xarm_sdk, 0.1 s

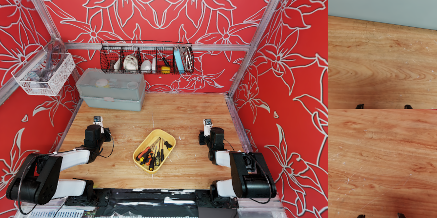R 345 -289 79, 88 9 -47, 13 -99 6, 29. L 343 299 85, 86 10 -50, 12 -99 0, 36. Camera -158 -47 850, 66 0 -75, 1 -100 1
right.set_servo_cartesian([345.2, -289.1, 78.7, 173.1, -61.5, 13.7])
right.set_gripper_position(260)
left.set_servo_cartesian([342.6, 299.3, 84.9, -179.9, -59.7, 6.7])
left.set_gripper_position(331)

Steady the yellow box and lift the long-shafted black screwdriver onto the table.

right.set_servo_cartesian([340.4, -267.4, 103.7, 177.2, -55.9, 8.1])
right.set_gripper_position(192)
left.set_servo_cartesian([331.5, 277.2, 102.6, -179.8, -50.0, 0.6])
left.set_gripper_position(314)
